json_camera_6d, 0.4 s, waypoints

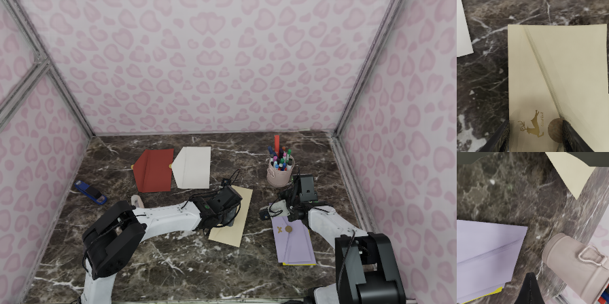R 197 176 943, -17 7 98, -33 -94 1, 0. L -16 212 948, 17 13 98, 96 19 -20, 55. Camera 917, 0 -63 -78
{"right": {"position": [0.197, 0.176, 0.943], "rotation": [-0.929, 0.321, -0.183, -0.327, -0.945, 0.006], "gripper": 0.000}, "left": {"position": [-0.016, 0.212, 0.948], "rotation": [0.214, -0.973, 0.087, 0.961, 0.194, -0.196], "gripper": 0.055}}

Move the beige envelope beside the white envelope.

{"right": {"position": [0.196, 0.171, 0.932], "rotation": [-0.925, 0.329, -0.188, -0.335, -0.942, 0.002], "gripper": 0.000}, "left": {"position": [-0.002, 0.094, 1.030], "rotation": [-0.036, -0.993, 0.110, 0.965, -0.063, -0.254], "gripper": 0.053}}
